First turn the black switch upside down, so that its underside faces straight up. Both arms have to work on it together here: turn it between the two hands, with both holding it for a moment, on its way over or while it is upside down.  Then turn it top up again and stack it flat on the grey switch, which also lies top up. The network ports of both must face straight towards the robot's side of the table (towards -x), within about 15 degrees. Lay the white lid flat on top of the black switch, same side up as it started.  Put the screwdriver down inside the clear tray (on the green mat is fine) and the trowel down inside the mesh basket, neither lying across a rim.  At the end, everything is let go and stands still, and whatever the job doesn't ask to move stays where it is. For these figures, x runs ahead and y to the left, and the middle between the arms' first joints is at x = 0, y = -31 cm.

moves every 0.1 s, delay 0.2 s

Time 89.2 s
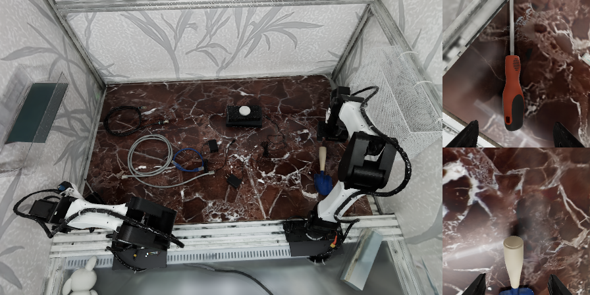C562 R602717369515599504597486481054 L386718307482589542575485564064

hold
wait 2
R500506501 L499505501502499502500
R500512500499499500500 L499511502504499503500
R499523500497498501500 L499521504507497506500
R499530499496497501500 L496523506509497509500
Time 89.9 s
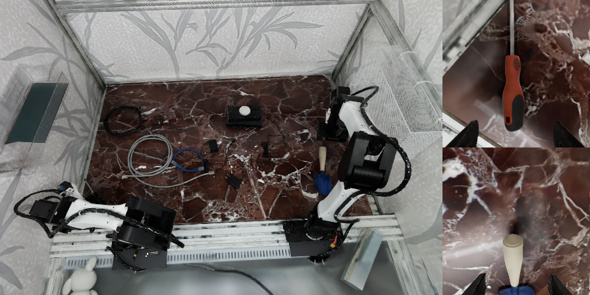C562 R602717370515599503597486482054 L387720307482589542575485565064

R499532497495496501500 L493521508510497510500
R499523496497497501500 L489509508509498509500
R500518497 L487505508508498510500
R500516497499499500500 L488504508508499509500
R500518496 L492507507507499508500
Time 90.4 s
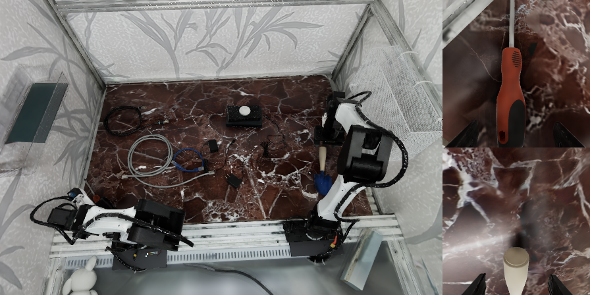C562 R602725370514599499598486485054 L387728308474584548573485566064

R501517495498499501500 L493506506506499507500
R501517494 L492503506506500508500
R501513495 L492501505505500507500
R501513494498500501500 L493501505505500506500
R501514494 L493502505505500506500
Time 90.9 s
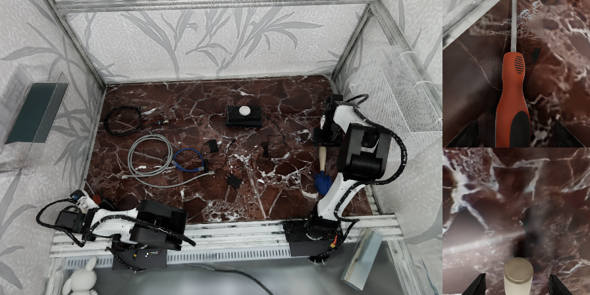C562 R602729370514599498598486486054 L387733309469580552573485567064

R501514493497500501500 L494503504505500506500
R501512493 L494500504504500505500
R500508493 L494497503503500505500
R501506493 L496497503502500503500
R501506493 L497498503502501503500
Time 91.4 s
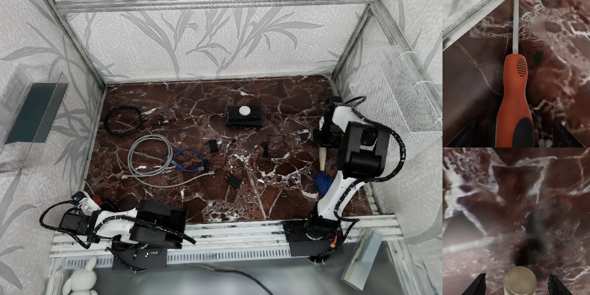C562 R602732370514599497598486486054 L386734309466577554573485567064

R501506493 L497498502502501502500
R500504495 L497498502
R500502497 L498499501
hold
hold
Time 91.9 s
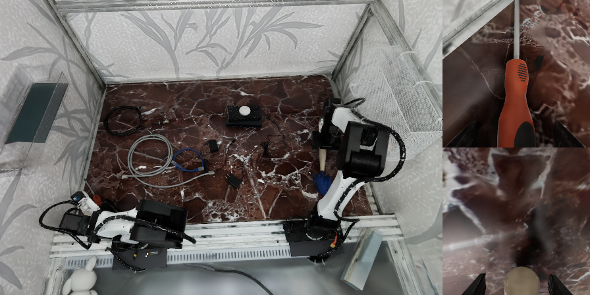C562 R601733368513599496598486487054 L385733310465575556573485566064

hold
hold
hold
R500499500500500500460 L501500500499500500460
R500499500500500500460 L501500500499500500460
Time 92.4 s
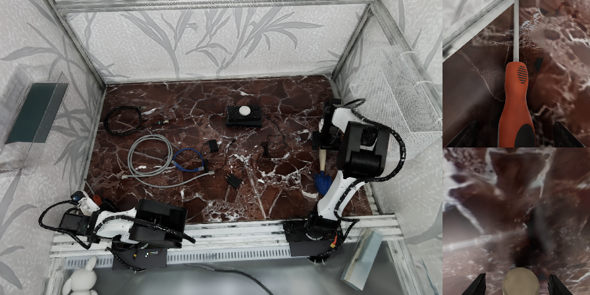C562 R601733368513599496598486487054 L385733310465575556574485566064

R500499500500500500465 L500500500499500500460
R500499500500500500475 L500501499499499500471
R500499500500500500475 L500500499499499500472
R500499500500500500475 L500500499499499500472
hold
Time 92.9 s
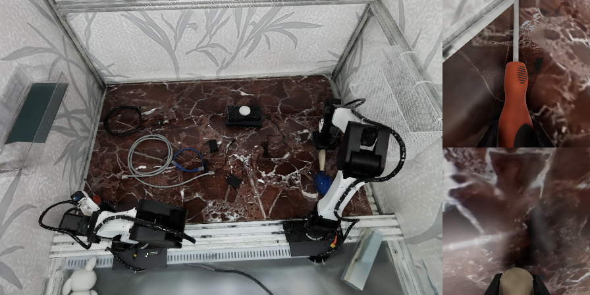C562 R601733368513599496598486487026 L385733310464575556574486566029

hold
hold
hold
R499497501 L500499500
R499495501 L501497500
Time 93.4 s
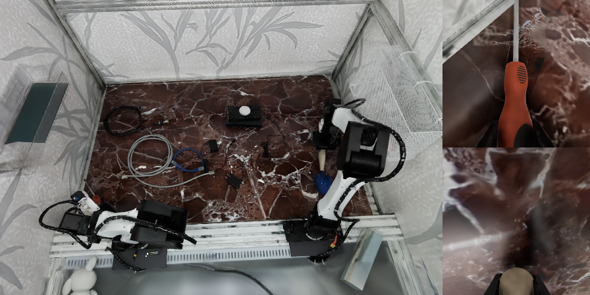C562 R601733368513599496598486487026 L385733310464575555574486566029

R498486502 L502488500
R496477503 L504479501
R494462505504500500490 L507467507501501500490
R493449506507500499490 L509458513
R491437507513500499490 L517456523502503501490
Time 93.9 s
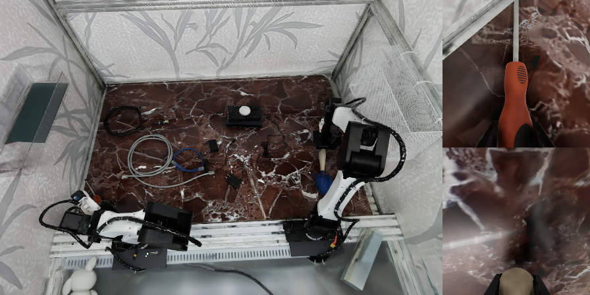C562 R602730368513599495598486487026 L387729310464575555574487566029

R489431507517499500490 L523457529501503499490
R489429507521498500490 L527459534502502499490
R489428508523498500490 L524457536502499500490
R490427510524497500490 L519454538503496503490
R491425512525497500490 L514451539504494504490
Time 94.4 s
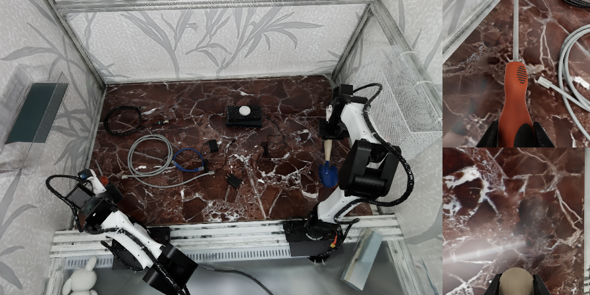C562 R600706370515597517598487485026 L399714325474574562585487551029

R492424513526496500490 L508447538505493505490
R494423512527496500490 L504442537507494506490
R495421512527496500490 L497433531509496507490
R496419513527496500490 L495427524509500507490
R498418513528496500490 L492423517509504507490
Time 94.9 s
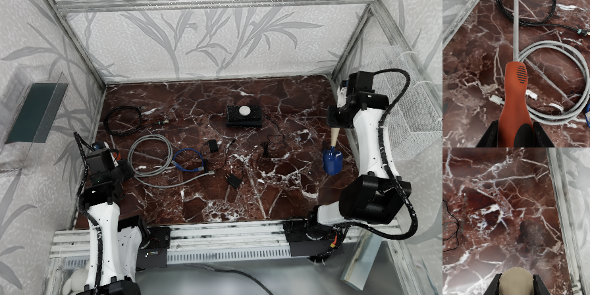C562 R597679372514588546599492485026 L410696340477573565589489544029

R498417513529496500490 L494423512508508508490
R497417512529495499490 L496425509506511508490
R495414512530495499490 L499427508505513508490
R495420512528495499490 L501427509504515507490
R496426511526496499490 L502428509504516507490
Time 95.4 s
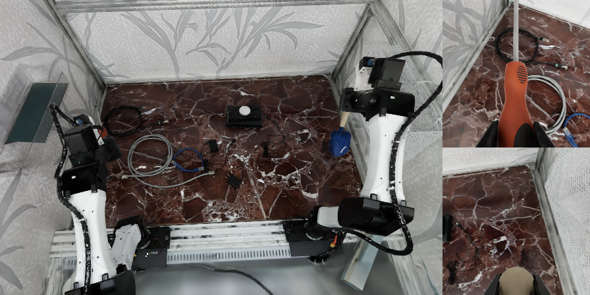C562 R598652375512571569599497486026 L407667346476565572592492537029

R497443511521496499490 L499436507504514508490
R497456510517497499490 L497445505503513509490
R497466510514498499490 L496457503502511509490
R498470510513498499490 L487459502503509511490
R498470510513498498490 L479461503504508512490
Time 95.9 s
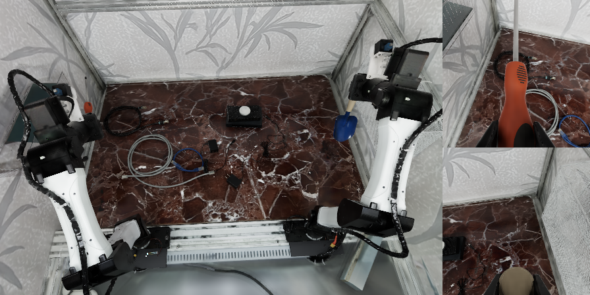C562 R597639375510561578599500488026 L404644349481562576597499525029

R499471510513498498490 L478469504503506511490
R499471510513499498490 L477476505503506509490
R499471510513499498490 L478482505503507507490
R499471510513499498490 L476483504504505506490
R500472509512499498490 L482484505505506506490
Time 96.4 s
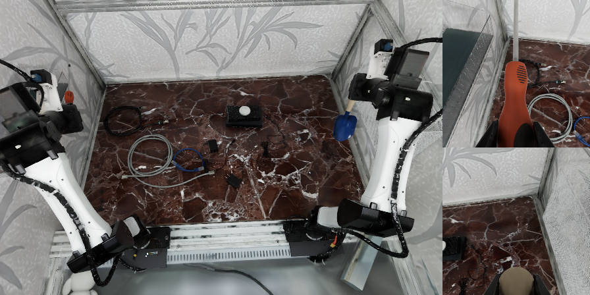C562 R597639375509561579599500488026 L394636349478561576597507523029

R500476507510499499490 L487485506505506505490
R500483505507499499490 L490484505505506505490
R500491503504500500490 L490484506505505505490
R500498502 L491485505505504504490
R501500500 L491486505505504504490
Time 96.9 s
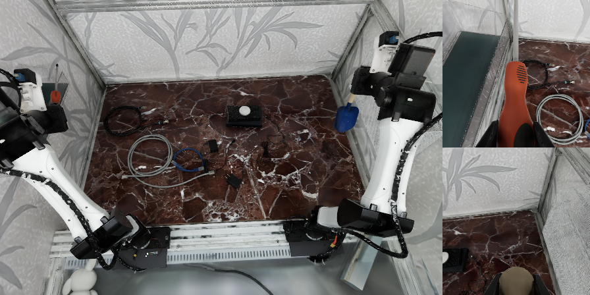C562 R597632378509552585600500490026 L387635349478561576597508521029

L491486504505503504490
R500502499 L491487504505503504490
R500502499 L492487504505503504490
R500502499 L494486504505503504490
R500502499 L497486505505503504490
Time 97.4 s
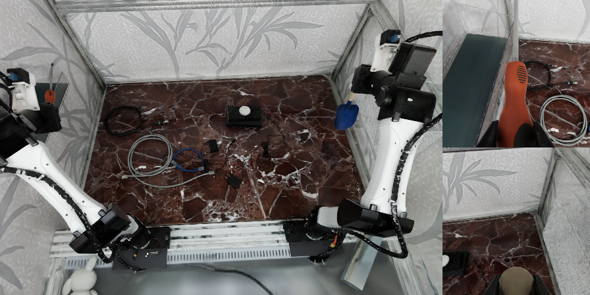C562 R597631378509551585599500490026 L384635349479561576598508521029

R500502500 L499486504505503504490
R500502500 L499487504505503504490
R501502499 L499487504505503504490
R501502499 L498487504504503504490
R501502499 L498488503504502504490
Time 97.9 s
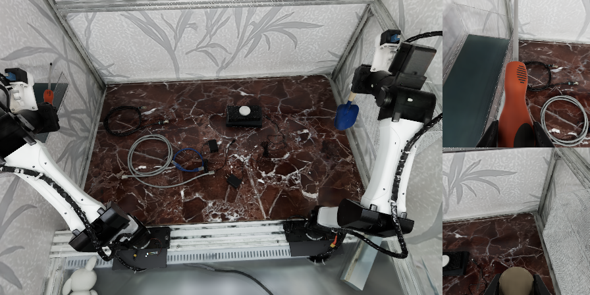C562 R597631378509551585599500490026 L384635349480560577598508519029

R500502500 L498491503503501503490
R500502500 L498495502
R500502500 L498496502
R501502499 L498497501
R501502499 L498498501
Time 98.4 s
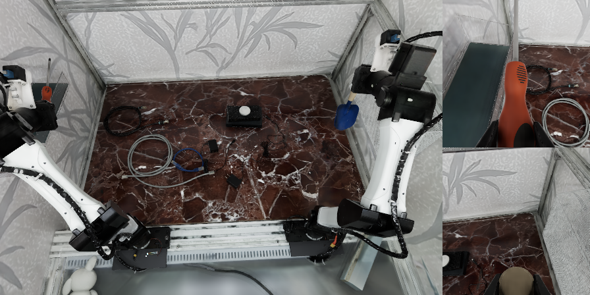C562 R597631378509551585599500490026 L383632350480558579598510518029

R501502499
R500502500
hold
hold
hold
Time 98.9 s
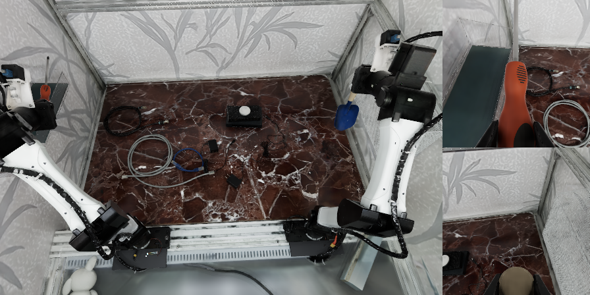C562 R597632378509552585599500489026 L383631350479557579598511518029

R501499501501500500490 L498500500
R501496502502499499490 L497501500
R502484506507499499490 L489502500499500502490
R504472511512498499490 L483503500498500503490
R506458516518497498490 L477503501498501504490
R506447520523495497490 L475504502498501504490
R504449521522495497490 L479503501498502504490
R503448522523494498490 L480503501498502504490
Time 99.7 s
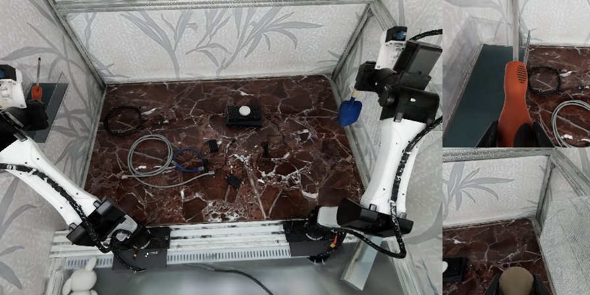C562 R599625380510543590599500489026 L375632350475558578597514520029

R503446522524494498490 L479502501498502505490
R503448520523494498490 L481502501498502504490
R505444520524494497490 L479504501497502504490
R506441519524494497490 L478505501497502504490
R505447516522494497490 L483506501497502503490
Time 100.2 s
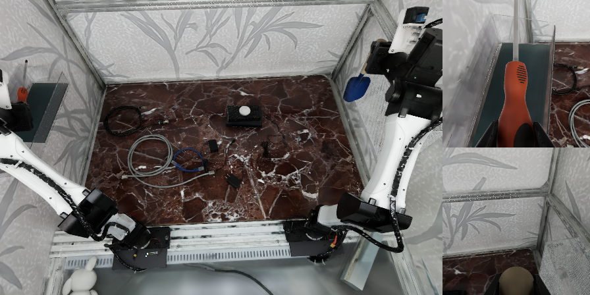C562 R602611386507523597600502492026 L365633350472559576596520520029

R510452514520494497490 L485511500496501502490
R515456511518494497490 L487514500495501501490
R525460509516495497490 L489519500493500500490
R529466507513495497490 L490523499491499500490
R530472505511494497490 L493526498490498499490
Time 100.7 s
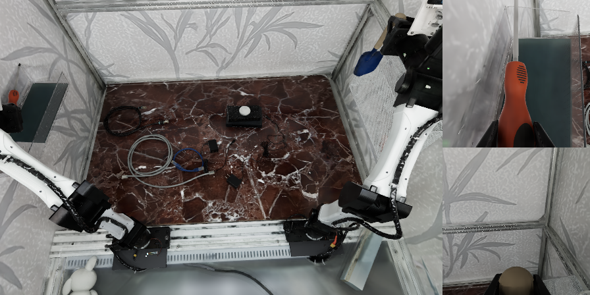C562 R609598391505504600600502495026 L357637350471561574596524518029

R530475505510493498490 L496527497490497499490
R528479504508492498490 L498529497490497498490
R527483504506492498490 L499528498491497498490
R524491503504493497490 L501522498492498499490
R522498503501493498490 L501517497493498499490
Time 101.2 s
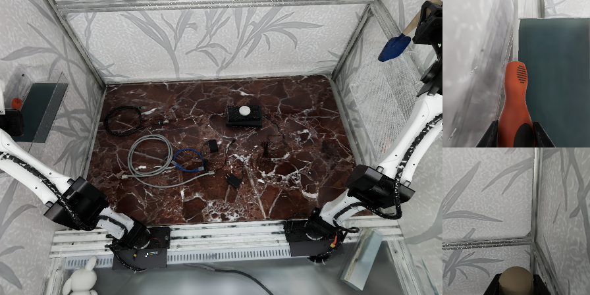C562 R626592393504496600600503497026 L355644350470568567595524518029

R518509503498493498490 L502512497495498500490
R515516504495494499490 L502511497495499500490
R508529505490495500490 L503510497496499499490
R504536506488496499490 L504507497497499499490
R500543506485497499490 L504507498497500499490
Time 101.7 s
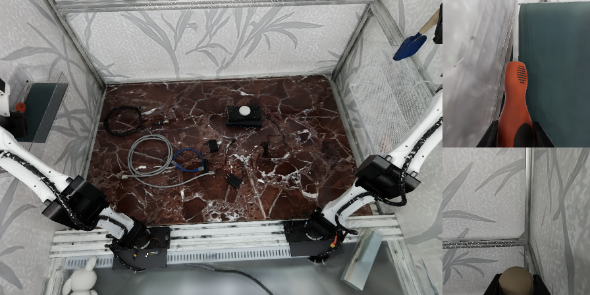C562 R635595394500499600600503500026 L354647350469570564595525518029

R500548506484497499490 L505507498497500499490
R500553506482498500490 L505507498497500499490
R501555506481499500490 L504506497
R501555505480499500490 L503503497
R500556507480499500490 L503501497
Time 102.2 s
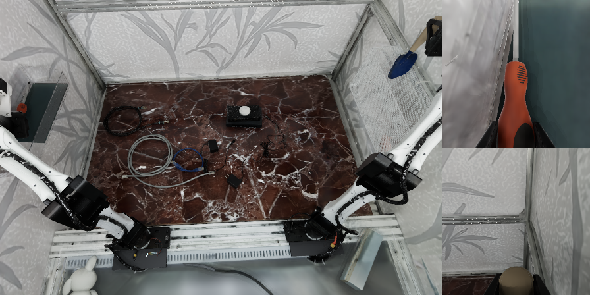C562 R635609394499516599600502501026 L354649350470571563595524518029

R500558508479500501490 L503500497
R500557507479500501490 L503499498
R500553505480500501490 L503499499
R500550504481500500490 L502499499
R500546503482500500490
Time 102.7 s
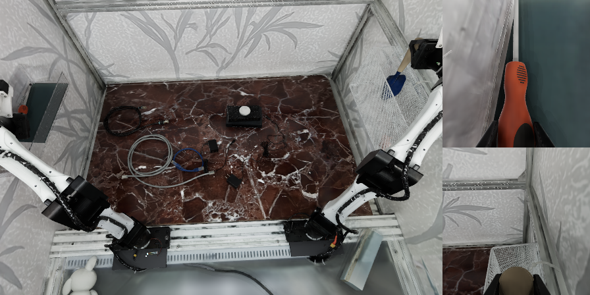C562 R635626396500538592600502500026 L354649349469572563595525518029

R498541503484500500490
R498539502484500500490
R498538502485500500490
R498538502485500500490
R498535502486500501490
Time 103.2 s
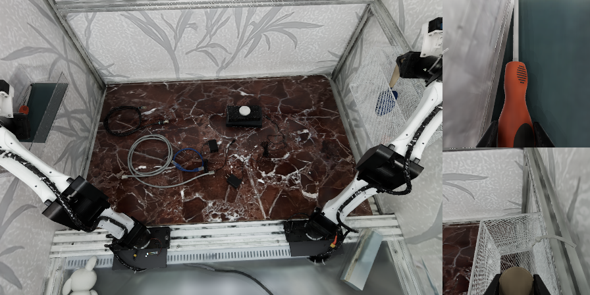C562 R635640396502555583600501497026 L355649349470572562595524518029

R498530502488499501490
R499527502489499501490
R498522501491498501490
R497518501492498501490
R496516501493498501490
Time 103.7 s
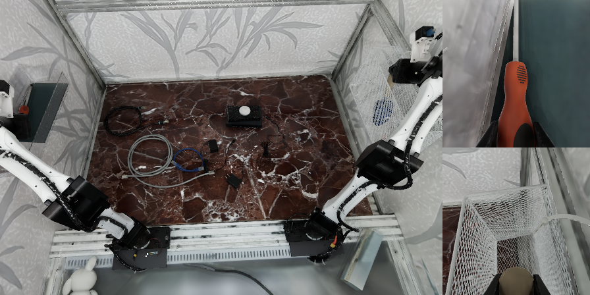C562 R635649396503566575600501495026 L355649349470572562595524518029

R496516501493498501490
R496517501492498501490
R496515501493497501490
R496514502494497501490
R495513501495497502490
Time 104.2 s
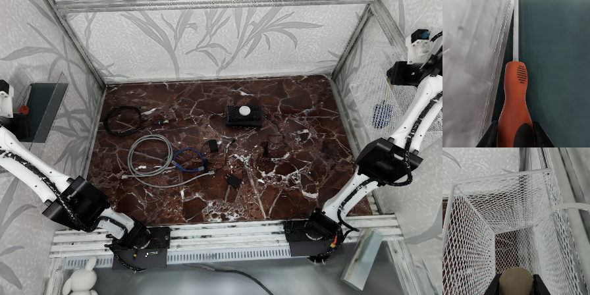C562 R636651396504570571600500495026 L355649349470572562595525518029

R495511501496498502490
R495509501496498501490
R495509502497498501490
R496509502497498502490
R496509502497497502490
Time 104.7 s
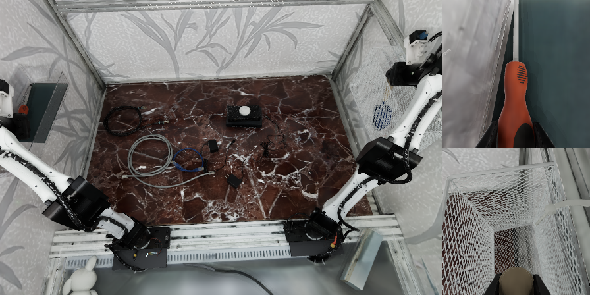C562 R635653396504572570600499495026 L355649349470572562595525518029

R496508502497498502490
R496508501498498502490
R497507501498498502490
R498507500
R498507500
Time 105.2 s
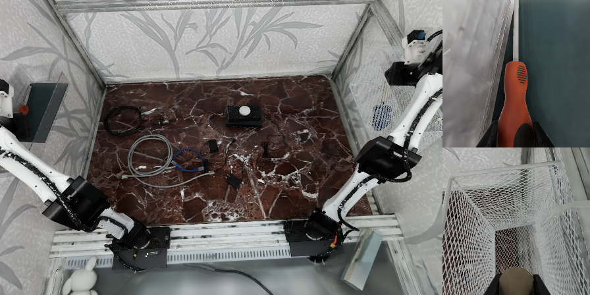C562 R635653396503572569600499497026 L355649349470572562595525518029

R499506500
R499506500
R499506500
R500506500
R500505499
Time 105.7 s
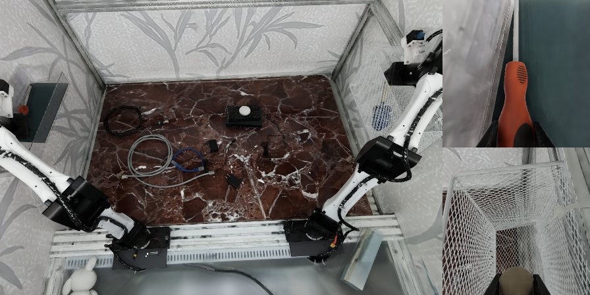C562 R634653397502572569600499498026 L355649349470572562595525518029

R500505499
R500505499
R500504498
R500504498
R501504498498501501515 L500501501500500500514
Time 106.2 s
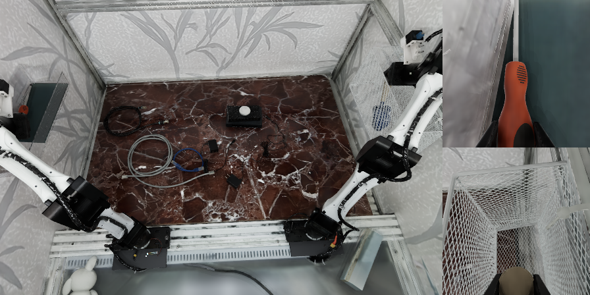C562 R634653397501572569600500499026 L355649349470572562595525518029

R501504498498501501515 L500501500500500500512
R500504498499501501513 L500501500500500500511
R501496499
R500497499
R500497499
R500495499 L500499500
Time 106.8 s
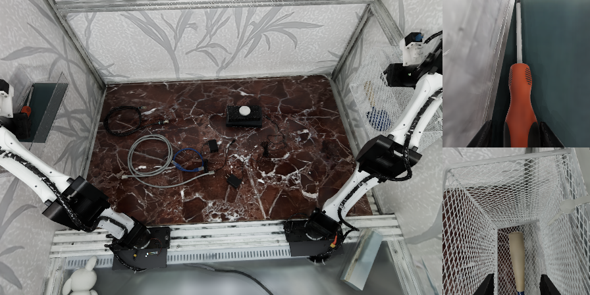C562 R634655397500574568600502498039 L355649349470572563595524518040

R500493499502501498500 L500498500501500500500
R500485500506501498500 L501492501504501500500
R499478501510501498500 L502486502507501501500
R499466502516501498500 L503477503511503502500
R498455503521501497500 L504470503514503503500
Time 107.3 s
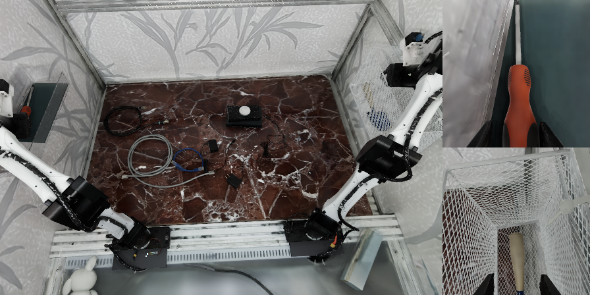C562 R634655397500573569600503498039 L355648350471571564596524517040

R497444504526500496500 L505466502516503503500
R495433505530500495500 L507464504517504503500
R492425505532500495500 L510465504517504502500
R489419505533499493500 L512468504517504501500
R484422503531500493500 L520473501515501499505
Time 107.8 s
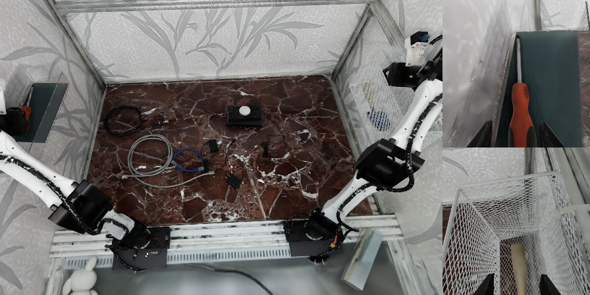C562 R634650398500561579600505496039 L357637351471557577595526517040

R481428501529500493500 L526479499513499496505
R478437496524503493506 L534485496510495493519
R475443493520505493506 L539490494508491491516
R478447491517507492500 L535496494505490490509
R481452485513512492510 L531500491503486489519
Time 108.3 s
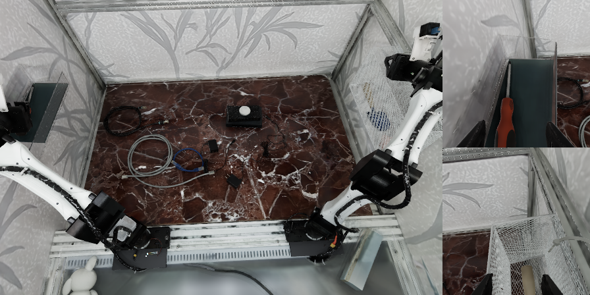C562 R628639398500544590600507496045 L370628350472545585596522520060

R483458480510516493510 L527503490501483487519
R483463476508519494505 L528508489500481485510
R480465471506522495511 L527509487499480485513
R478468465504526496511 L526512484498479485512
R486472470504523496506 L512514487497481488507
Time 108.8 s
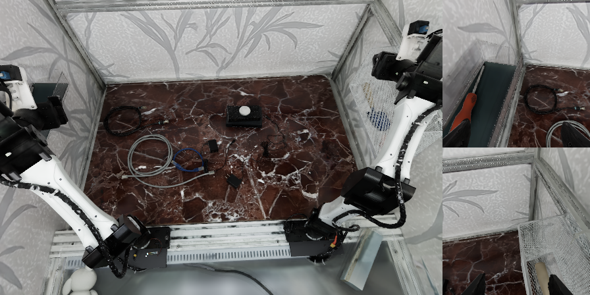C562 R617634393512543589599504485059 L389625349469542585595510530084

R488475466503525497510 L500516489496482490500
R490479464502528498510 L491516492495484492500
R494481468503524498506 L491516496495488494500
R493477467504523498511 L492513497495491496500
R497473466506524498510 L492511498496493498500
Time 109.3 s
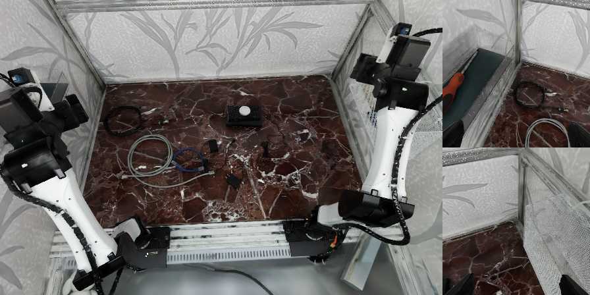C562 R604633385529550582594500467075 L396625346464545582591500541090

R496470467507524498505 L492510499496494498500
R497468471509520498500 L493509500497496499500
R503470473509519498507 L494509500497496499500
R506474476508518498507 L495508500497497499500
R504476480508515499500 L496506500498498499500
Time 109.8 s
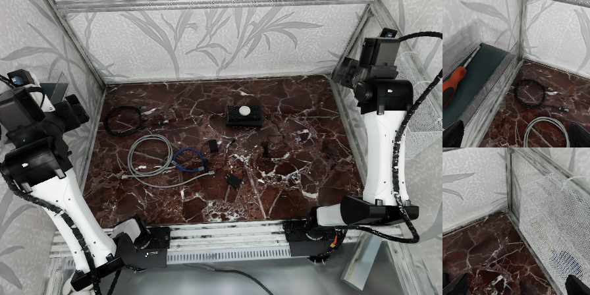C562 R599632377543553573587496451087 L395626345461547579590499544090

R504477483508514499500 L498504501
R504478484508513499500 L499502500
R504478485509512499500
R504478485509511499500
R504477486509510498500
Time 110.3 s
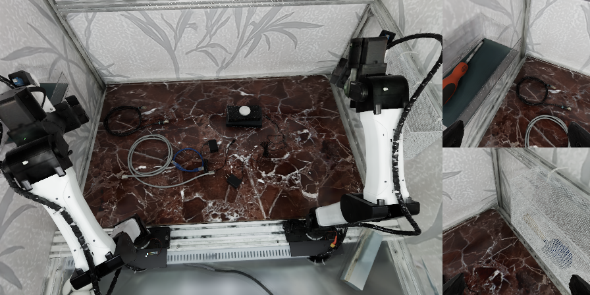C562 R596632373550555567582495443091 L394628345460548578589499546090

R506477488510509498500
R507477490510508498500
R508478491510507498500
R508478493510506498500
R507477494510505499500
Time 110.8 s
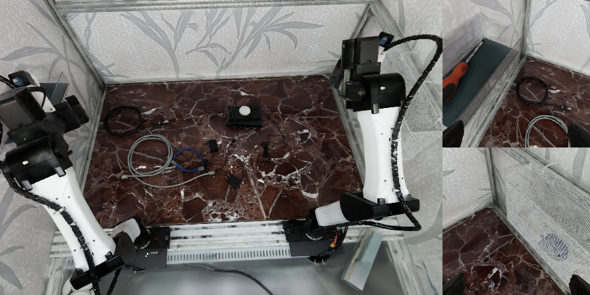C562 R596632371553555564579494440091 L394628345460548578589499546090

R507477494510505499500
R506479495510504499500
R504485496507503499500
R503490498505502499500
R501493499504501500500
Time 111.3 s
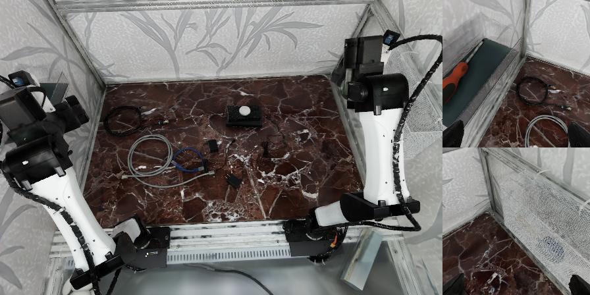C562 R597628370556551565577496436091 L394628345460548578589499546090

R500496500
R499498500
hold
R499502501
R499503502
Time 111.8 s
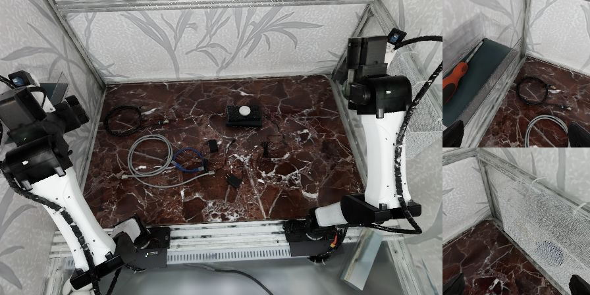C562 R598625370557548567576499435091 L394628345460548578589499546090

R499503502
R499503501
R499503501
R499503501
R499503501
R499503501
R499503501
R499503501
R500502501
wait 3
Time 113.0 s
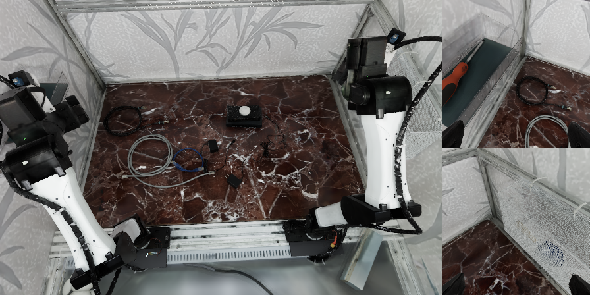C562 R597626370557548567576499435091 L394628345460548578589499546090

hold
hold
hold
hold
hold
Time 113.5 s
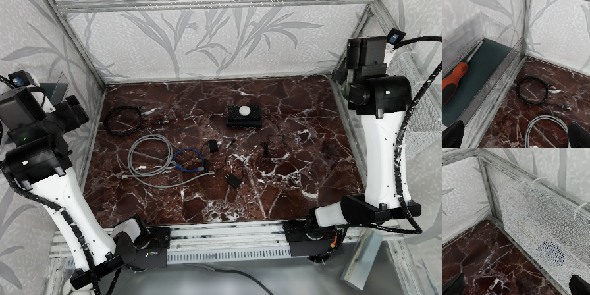C562 R597626370557548567576499435091 L394628345460548578589499546090

hold
hold
hold
hold
hold
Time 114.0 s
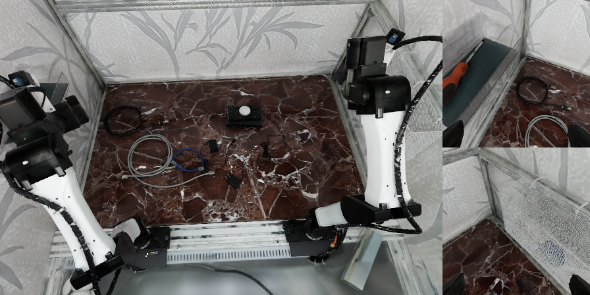C562 R597626370557548567577499436091 L394628345460548578589499546090

done
